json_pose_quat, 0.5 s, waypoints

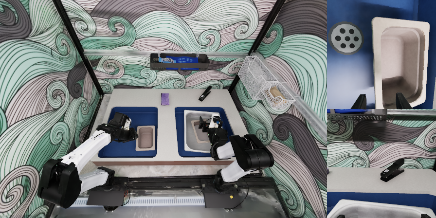R 365 -276 160, 100 4 -3, 4 -100 2, 92. L 240 193 115, 33 -35 -88, 6 -92 39, 36. Camera -142 21 857, 63 -1 -77, 2 -100 2
{"right": {"position": [0.365, -0.276, 0.160], "rotation": [0.006, -0.717, -0.022, -0.696], "gripper": 0.092}, "left": {"position": [0.240, 0.193, 0.115], "rotation": [0.190, 0.967, 0.064, 0.157], "gripper": 0.036}}

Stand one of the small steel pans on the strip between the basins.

{"left": {"position": [0.269, 0.166, 0.043], "rotation": [0.192, 0.966, 0.067, 0.157]}}
